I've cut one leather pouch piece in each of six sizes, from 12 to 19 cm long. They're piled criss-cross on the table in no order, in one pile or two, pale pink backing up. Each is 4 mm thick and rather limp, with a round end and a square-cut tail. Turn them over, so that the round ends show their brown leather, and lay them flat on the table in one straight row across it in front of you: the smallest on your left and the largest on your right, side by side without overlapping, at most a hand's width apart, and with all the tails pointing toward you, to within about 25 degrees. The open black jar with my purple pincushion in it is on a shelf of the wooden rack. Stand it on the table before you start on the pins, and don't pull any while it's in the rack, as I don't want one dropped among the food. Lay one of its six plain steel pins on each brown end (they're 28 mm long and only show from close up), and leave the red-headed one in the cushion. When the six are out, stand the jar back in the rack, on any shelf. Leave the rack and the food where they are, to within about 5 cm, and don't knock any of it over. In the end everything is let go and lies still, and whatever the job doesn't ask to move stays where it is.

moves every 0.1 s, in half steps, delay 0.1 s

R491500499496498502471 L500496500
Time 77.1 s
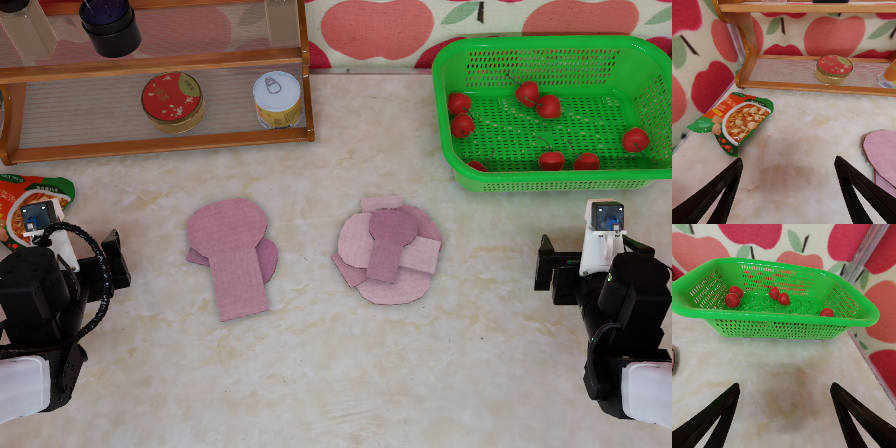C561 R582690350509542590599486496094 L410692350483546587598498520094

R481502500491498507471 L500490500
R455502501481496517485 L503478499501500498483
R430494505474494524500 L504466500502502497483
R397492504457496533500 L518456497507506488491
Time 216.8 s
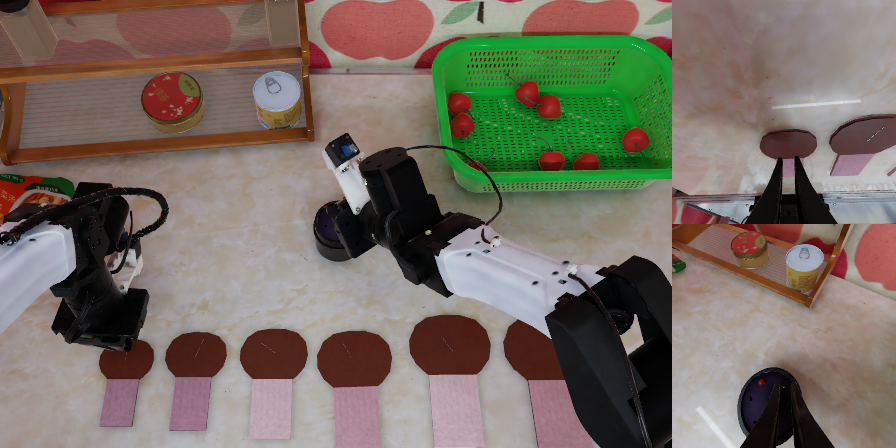C561 R500692364456567561581500559013 L427704316499599484600500493011

R495500501 L501510498
R495500501 L502504501
R495500501 L501498503
R496500502 L501494503
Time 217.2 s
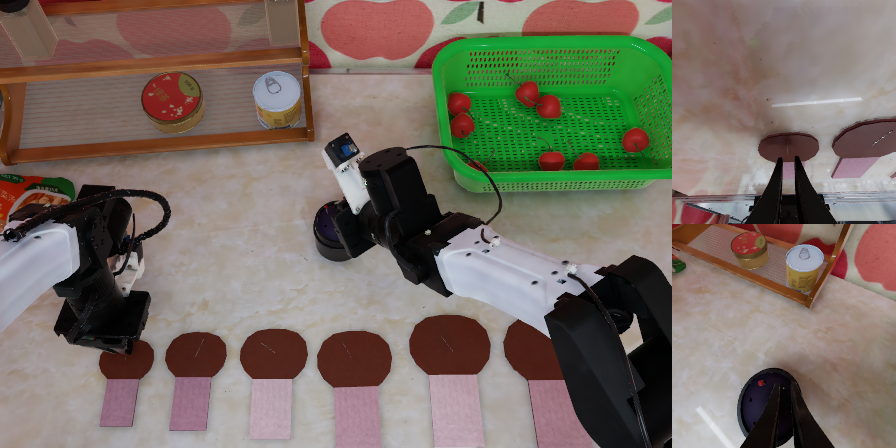C561 R500692364456566561581499559013 L427705315499598482600500493011

L499472502
L499450502
R498498499500500500488 L506428506504502500500
R498498499500500500488 L511416504509504501500
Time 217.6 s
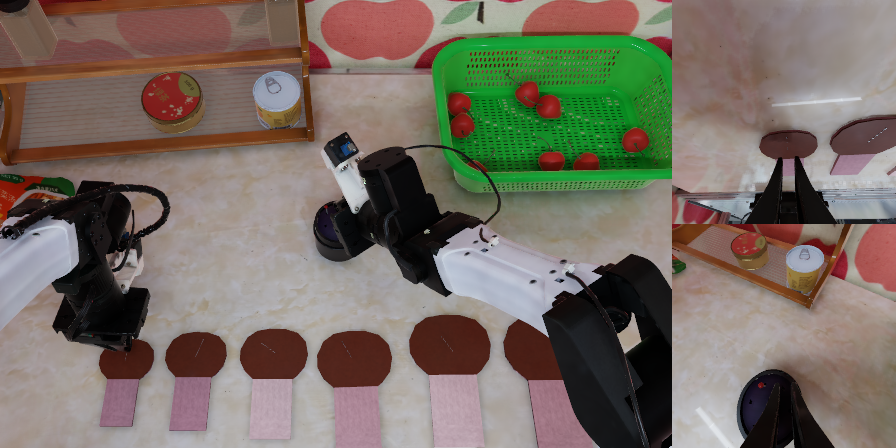C561 R500692365456566561581500559008 L427703316499598482600500493011

L529426510522508499540
L543442514530510497540
R502488501 L565460527545516494540
R502476501 L581474539558518493539
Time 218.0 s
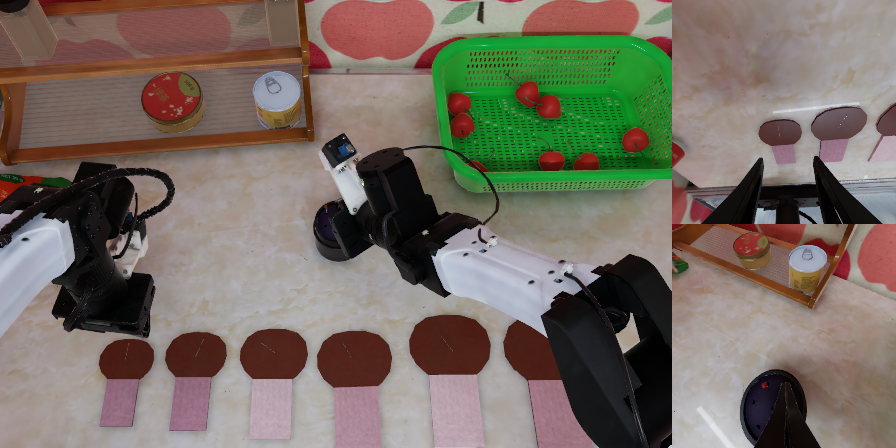C561 R499692364456566560580500560000 L432694319499600493599500488055

R502454501 L602480559575522487530
R502432501 L615476580590524482511
R509424496500502500500 L624472600601524474500
R517422491500504500500 L632466614608524467500
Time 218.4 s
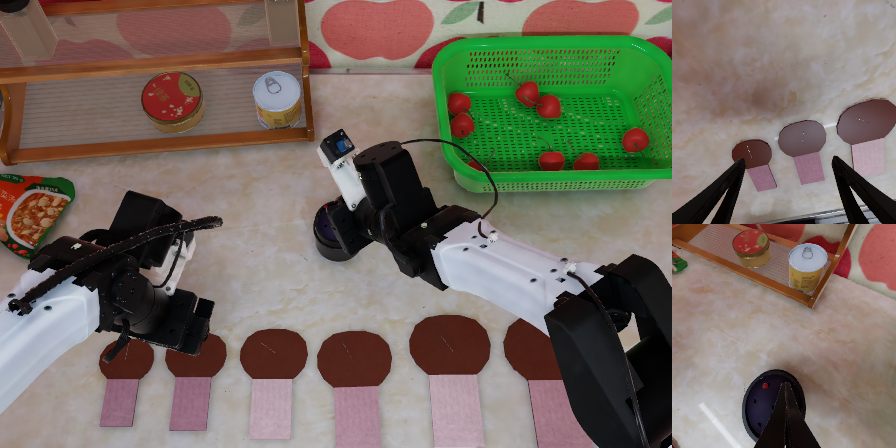C561 R499690364457569559580500560000 L447694321507597521596499473089

R539436477493508496500 L638462624612522460500
R559454468486512492500 L643452627616524453500
R589474453476520486500 L644442630615524447500
R612486441467526481500 L646436626615524443500
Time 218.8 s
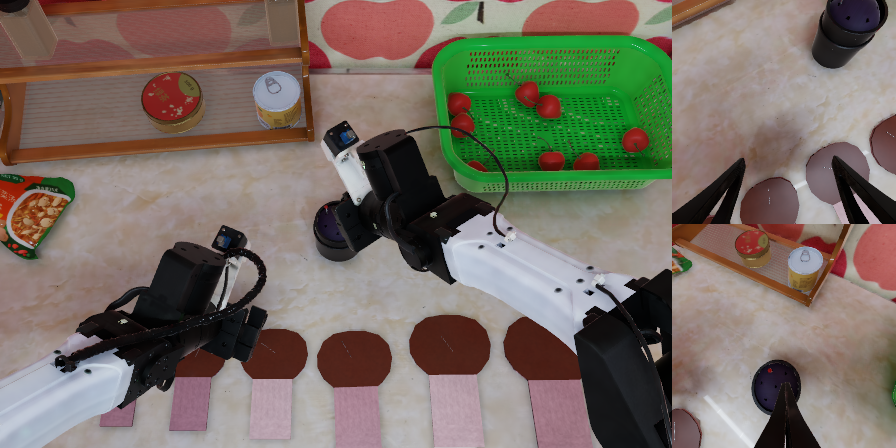C561 R502684361460573556581500559000 L466699330526579555591499458089

R645500425456534476500 L639428615608524443500
R664512409446538473500 L635420601606524442500
R675528394439540470500 L618414584596522445500
R677538382432540469500 L602408568586520449500
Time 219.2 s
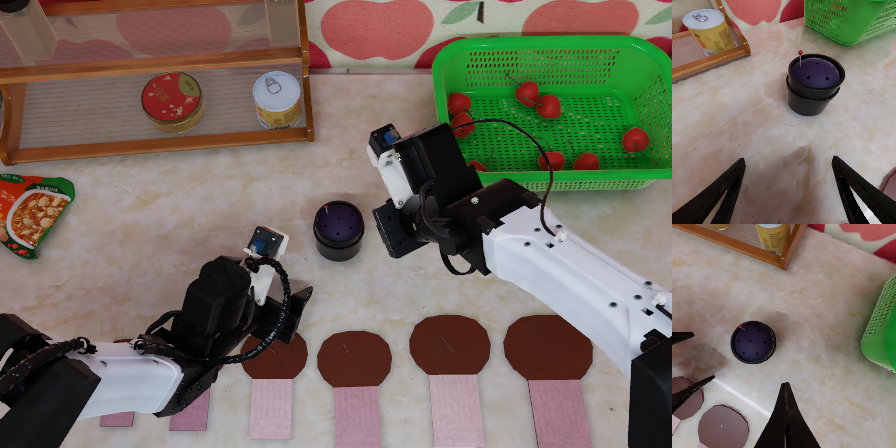C561 R520683353475586545588501547000 L481703343542554573587499450089

R677548375429540471500 L575400549571516459500
R676552369427538475500 L554386539558512465500
R663548371431536480500 L535386528547508472500
R649542375435532484500 L525414517535506481500
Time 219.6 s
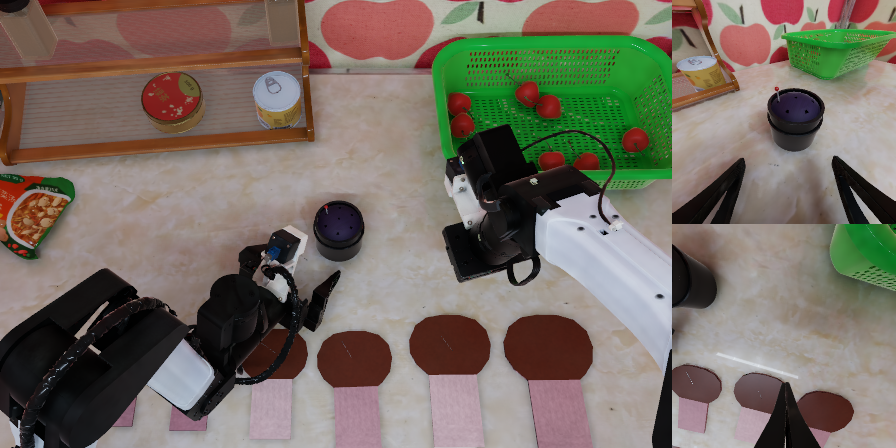C561 R546691340494598518596501528000 L490701349553529580583498445089

R620536388443524490500 L516442507523504488500
R600532399449520493500 L513456505518504492500
R572528417456512495500 L513462505516504493500
R552524428462508498500 L511468504513504494500
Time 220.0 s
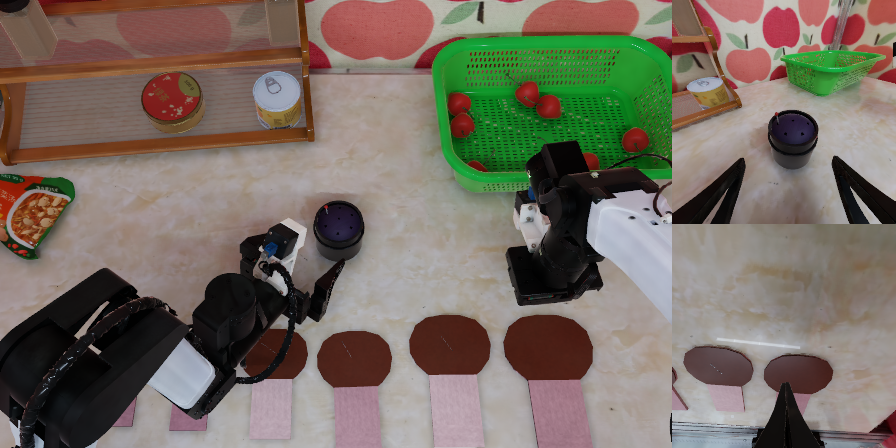C561 R565696329501600496599500512000 L491695350555521581583499444089

R532516442472504500500 L510476503509504496500
R519506453479502499500 L504488500505502499500
R510502459484500500500 L503496499
R508502463486500501500
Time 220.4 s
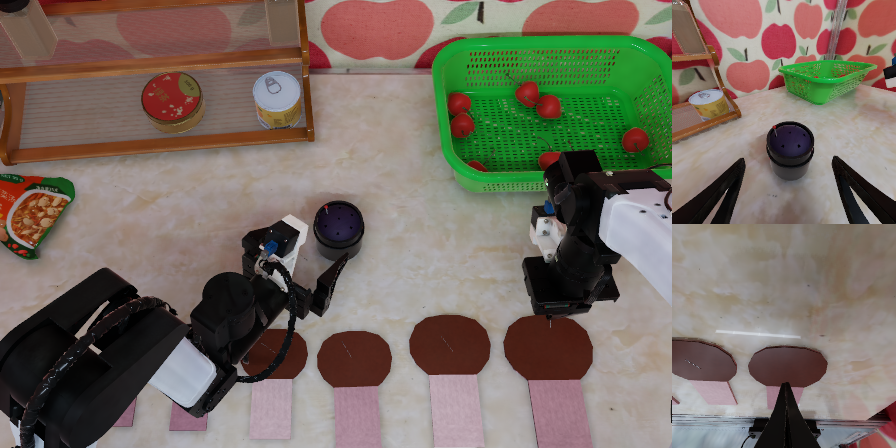C561 R569699325501599487600500509000 L492692350557516581582500443089

R509502466486500501500
R509502466486500501500
R508500470488500500500
R503500479493500500500
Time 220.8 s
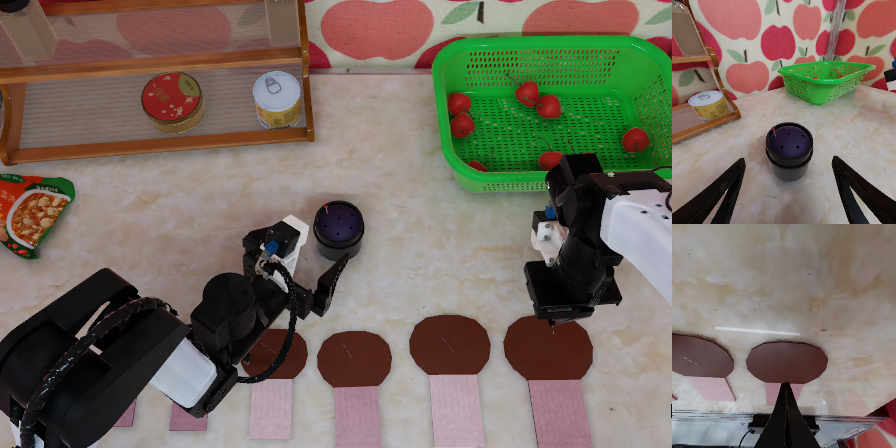C561 R570699323501599484600500509000 L492691350557515581582500443089

R502498489
R499498497
R499496502
R499496502
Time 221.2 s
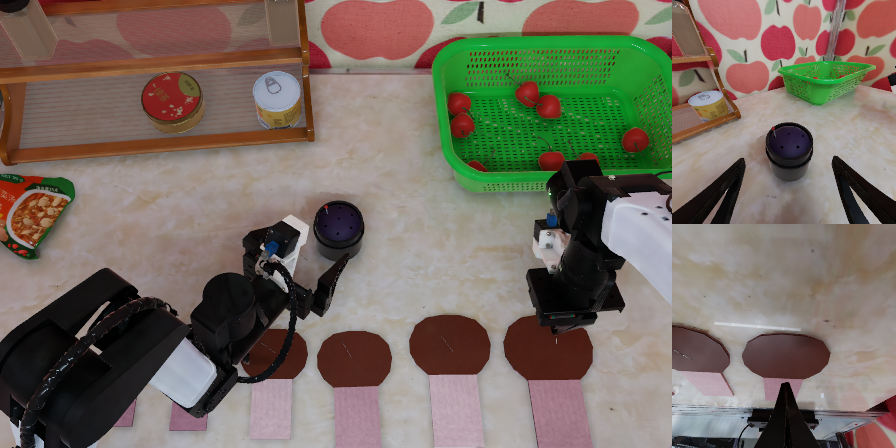C561 R571699320501598481600501510000 L492691350557515581582500443089

R499496502
R499496502
R501496503
R500496504
R500496504
R500498504
R501498503
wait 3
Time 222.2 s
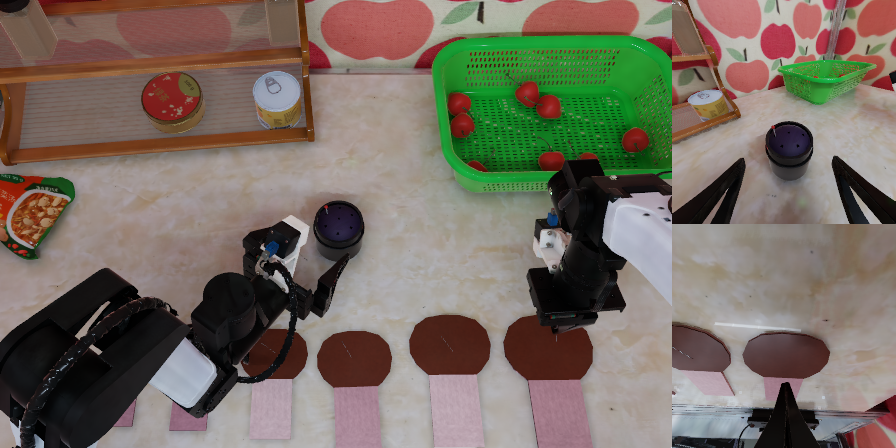C561 R571699320501598481600501510000 L492692350557516581582500443089

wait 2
R499508502 L500508500
R499516502 L500516500
R500530500 L505530503
R499542502 L511534509
R501542503 L522520522
